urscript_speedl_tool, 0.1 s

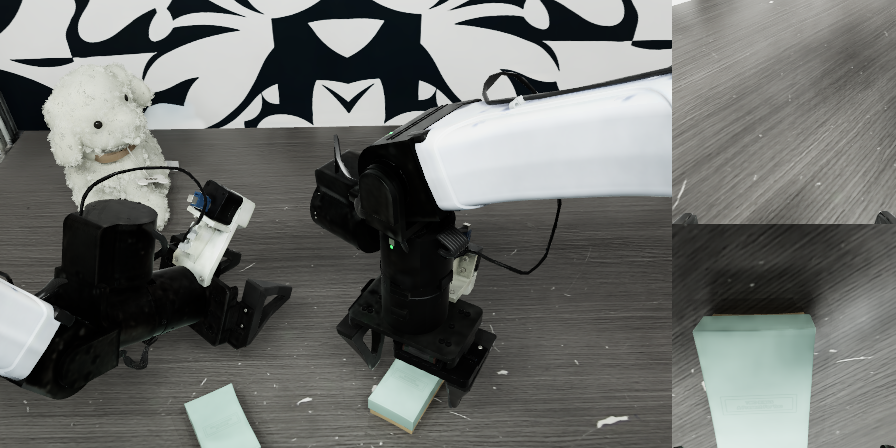R 56 510 359, 3 100 -3, 84 -5 -55, 86. L -107 490 477, 61 43 67, 74 0 -68, 77. Camera 570, -3 66 75, 100 4 0

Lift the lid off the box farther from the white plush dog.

speedl(in_tool([-0.003, 0.009, 0.061, -0.02, 0.00, -0.02]), a=5) # right
rq_move(29) # right
speedl(in_tool([0.000, 0.000, 0.000, 0.00, 0.00, 0.00]), a=5) # left
rq_move(42) # left
